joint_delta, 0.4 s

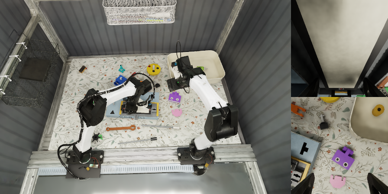R joints 13 87 74 -51 -1 -3, 353 -218 165, 41 12 -90, 29 -96 0, 86. L joints -47 122 97 -74 -11 47, 274 58 50, 3 26 -96, -100 9 0, 66. Camera -182 -48 959, 50 1 -86, -3 -100 -3

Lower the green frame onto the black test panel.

R500500500500500500501 L518465590388519421499
